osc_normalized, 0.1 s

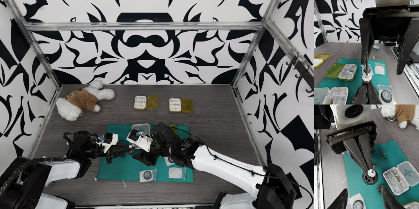R 208 27 191, 25 73 -63, 94 -33 0, 50. L 229 66 168, 8 -99 -7, -100 -8 0, 1. Camera -109 -33 892, 62 -3 -79, -2 -100 2

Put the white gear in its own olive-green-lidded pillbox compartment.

[0.018, 0.037, -0.010, 0.004, -0.006, 0.002, -0.10, 0.000, 0.000, 0.000, 0.000, 0.000, 0.000, 1.00]
